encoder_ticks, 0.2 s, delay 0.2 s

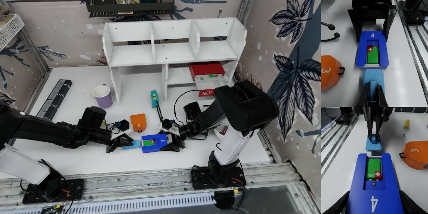R joints 17 90 18 5 -59 -62, 168 -103 21, -4 88 -47, 100 5 0, 70. L joints -41 82 20 18 38 31, 161 31 46, 2 -83 -56, -100 -4 1, 8. Camera -227 -69 712, 65 -5 -76, -8 -100 -1
2241,3072,2256,2107,1381,1347,70,1584,2982,2274,2252,2479,2401,8

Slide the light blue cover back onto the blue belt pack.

2241,3072,2256,2107,1381,1348,29,1566,3016,2300,2260,2468,2394,0
